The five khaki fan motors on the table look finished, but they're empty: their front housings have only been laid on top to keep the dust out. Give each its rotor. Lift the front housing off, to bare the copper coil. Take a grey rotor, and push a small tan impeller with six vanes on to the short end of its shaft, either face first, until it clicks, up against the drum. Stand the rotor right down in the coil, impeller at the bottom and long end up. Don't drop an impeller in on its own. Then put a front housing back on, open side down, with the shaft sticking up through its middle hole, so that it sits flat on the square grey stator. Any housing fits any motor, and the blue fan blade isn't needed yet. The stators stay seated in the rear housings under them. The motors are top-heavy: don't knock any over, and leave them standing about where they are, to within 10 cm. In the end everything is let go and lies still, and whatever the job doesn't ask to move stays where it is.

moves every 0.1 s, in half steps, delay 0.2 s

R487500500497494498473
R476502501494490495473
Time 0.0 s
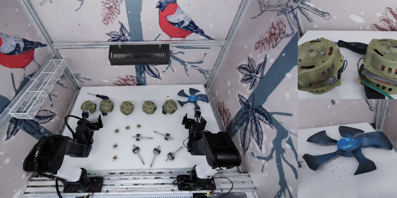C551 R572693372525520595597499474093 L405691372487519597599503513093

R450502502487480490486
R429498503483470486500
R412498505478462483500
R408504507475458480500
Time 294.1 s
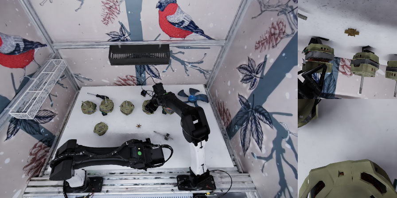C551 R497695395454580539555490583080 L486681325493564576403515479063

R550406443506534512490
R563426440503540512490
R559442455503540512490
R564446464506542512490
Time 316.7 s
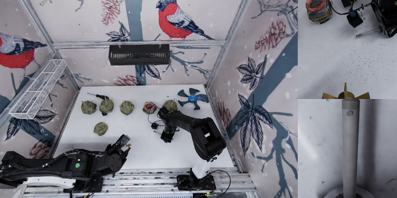C551 R528717344500600500542500591066 L470667312545557569577516438032

hold
hold
R501500498500500500460 L503506505
R501500498500500500460 L509510512
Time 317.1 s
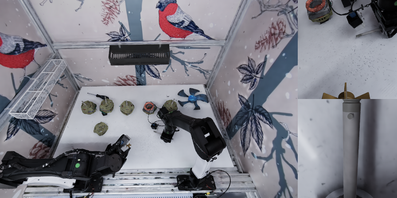C551 R528717344500600501542499591066 L470667312545557569577516438032

R500500500500500500460 L514518518
R500500500500500500460 L519528525
R500500500500500500460 L517536524501502506490
R500500500500500500460 L515538520501502508490
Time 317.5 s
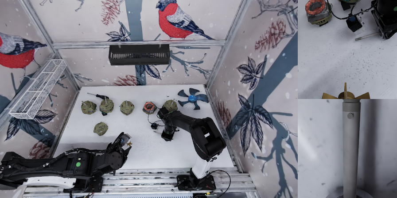C551 R528717344500600501542499591043 L472667314546555570578513438032

R500492500 L510532510502504507490
R501484498 L506524505501504506490
R498466499 L499522502501502506490
R499448502 L496520502499502507490
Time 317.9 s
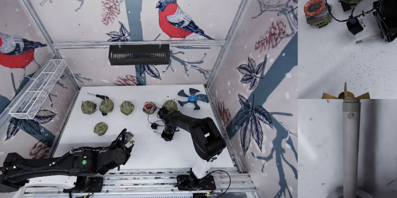C551 R528717344500600501542499591043 L474669316545555570578514438032

R493434499498506503490 L495522503499500507490
R483422505499514504490 L495522503499500507490
R470424499494526508490 L494520501501500506490
R462432490490536510490 L497514500
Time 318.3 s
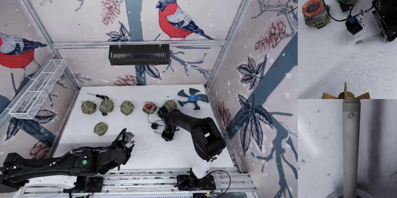C551 R528715343501600497543502590043 L474670317546555569577514438032

R456442481483546512490 L498506499
R455450477479552511490
R453456476474554510490
R452460477473556512490
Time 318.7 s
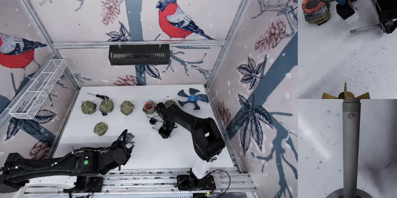C551 R523707343498600494556506583043 L474672317545556569577516438032

R451460474473556512490
R450458476473556512490
R447456476473556512490
R446456478472556513490
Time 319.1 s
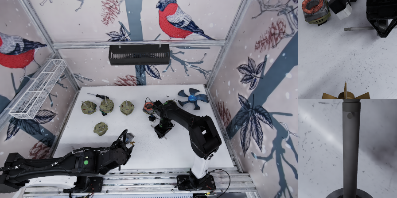C551 R517703341492598485574516565043 L474672317545556569577516438032

R446456475472556513490
R446456475472556513490
R445454477472556513490
R442454480472556513490
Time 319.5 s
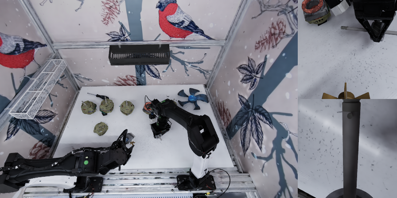C551 R510700338483596477587525541043 L474672317545556569577516438032

R441452481472556513490
R440452483473556515490
R440452483472556516490
R439450487474558517490
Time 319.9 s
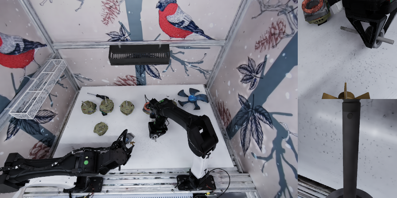C551 R504697336474592472594531515043 L474672317545556569577516438032

R436446490475558519490
R436444490478556518490
R436440488480556519490
R438436484480556522490
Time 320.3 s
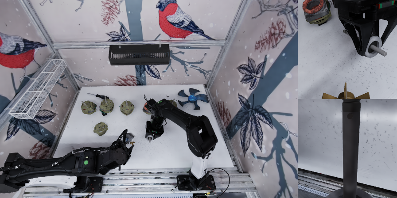C551 R497695333464588469593532485043 L474672317544556570577516438032

R442432487480554522490
R443434491483550522490
R448438498487540520490
R456444498490534520490
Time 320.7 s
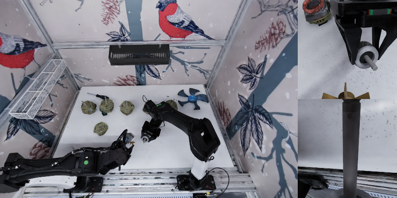C551 R491692330455584470585531458043 L474672317544556570577516438032

R461446497491530521490
R466446498494526521490
R466444498494522521490
R466444501500516520490
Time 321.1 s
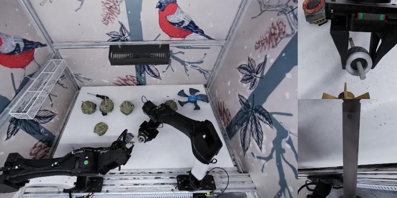C551 R487690329449582473576528442043 L474672317544556570577516438032

R467446500500516520490
R468446498500516520490
R474448500501512518490
R478448503502508520490
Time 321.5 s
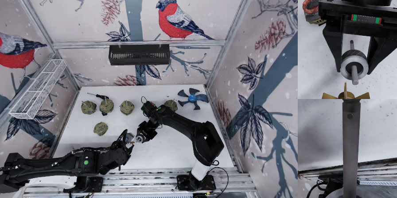C551 R484689329446580475570527434043 L474672317544556570577516438032

R482452504505504519490
R483452502505500519490
R483452502506498518490
R483452502506498518490
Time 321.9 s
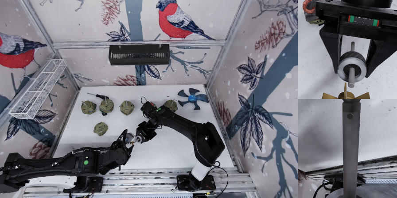C551 R483688329444580476566526430043 L474672317544556570577516438032

R485456503508498516490
R488466506507500513490
R491478505504500508490
R492490507
